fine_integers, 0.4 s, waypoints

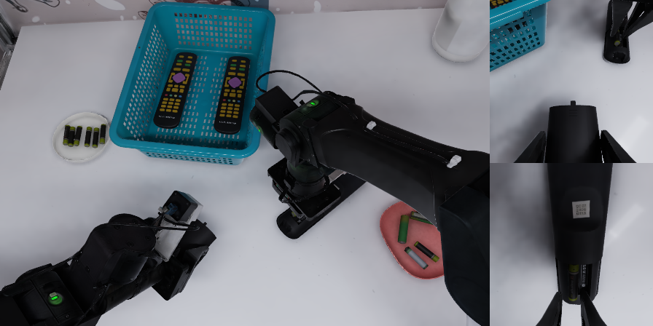R 294 -76 46, -1 0 -100, -78 -62 1, 17. L 216 102 76, 57 -47 -67, -63 -78 0, 50. Camera 10 -15 724, 47 4 -88, 3 -100 -3
29361,-7569,4604,28268,-13622,-167,1652,21577,10216,7597,24973,-8823,10980,4998

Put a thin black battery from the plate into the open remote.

29305,-7663,4749,28192,-13662,-137,1537,21573,10219,7591,24974,-8824,10978,4682
